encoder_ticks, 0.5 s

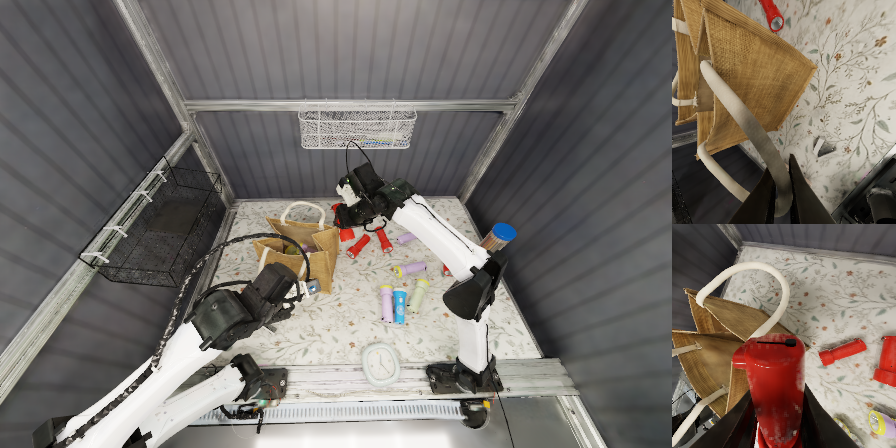R joints 38 120 128 -64 -8 21, 395 36 257, 35 47 -81, 41 -86 -32, 35. L joints -45 51 57 -66 -20 36, 189 201 216, 57 -8 -82, -80 -28 -53, 10. Camera -51 61 796, 63 -1 -78, -2 -100 0
2476,3410,3509,1323,1953,2282,35,1538,2627,2697,1294,1818,2457,10

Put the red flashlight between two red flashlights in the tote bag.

2553,3393,3504,1539,1892,2139,0,1538,2627,2697,1294,1818,2457,0
